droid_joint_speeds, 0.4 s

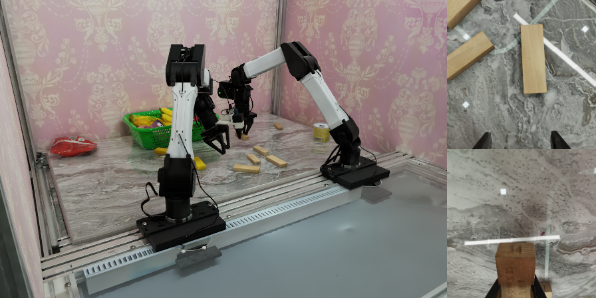R joints 22 128 104 -66 0 27, 394 -141 49, -2 -1 -100, -8 -100 1, 24. L joints -35 122 94 -68 29 104, 260 18 69, -36 -34 -87, -68 74 0, 48. Camera -706 584 492, 81 -47 -36, -50 -86 -1

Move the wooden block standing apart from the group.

[-0.04, -0.10, -0.20, 0.08, -0.01, -0.10, 0.88, 0.08, 0.11, 0.30, -0.11, -0.52, 0.13, 0.49]
